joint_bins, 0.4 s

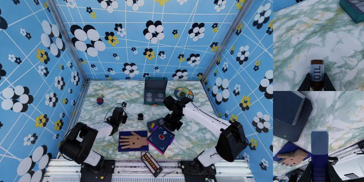R joints 34 89 71 -76 -13 73, 191 -135 125, -19 15 -97, -66 -75 1, 25. L joints -25 86 28 21 -12 3, 347 176 56, 78 -15 -61, -31 -94 -17, 24. Camera -119 67 883, 64 0 -77, 1 -100 0

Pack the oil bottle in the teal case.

128 128 128 128 128 128 0 123 151 154 127 151 153 54
